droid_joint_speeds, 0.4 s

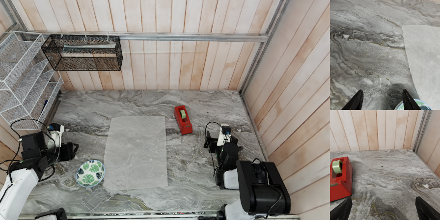R joints -4 88 12 63 1 0, 363 -330 115, 97 -8 -22, -9 -100 -1, 93. L joints 14 59 35 -23 19 5, 295 324 132, 69 -16 -70, -3 -98 19, 56. Camera -115 -61 877, 63 -2 -77, -2 -100 2

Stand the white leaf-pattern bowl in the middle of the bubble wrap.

[0.00, 0.00, 0.00, 0.00, 0.00, 0.00, 0.00, 0.17, 0.36, 0.25, -0.81, 0.06, 0.42, 0.55]
